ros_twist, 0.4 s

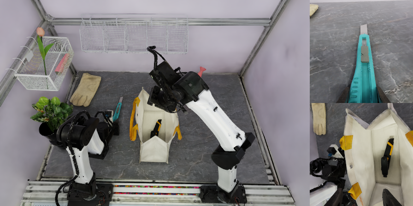R 290 8 324, 34 36 -87, -13 -90 -42, 53. L 375 248 12, 91 -10 -41, -11 -99 -1, 34. Camera -106 6 921, 55 1 -83, 2 -100 0

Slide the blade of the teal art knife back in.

right_twist: {linear: {x: 0.002, y: -0.003, z: 0.026}, angular: {x: 0.06, y: -0.06, z: 0.00}}
right_gripper: {position: 0.054}
left_twist: {linear: {x: 0.000, y: 0.000, z: 0.000}, angular: {x: 0.00, y: -0.02, z: 0.00}}
left_gripper: {position: 0.000}
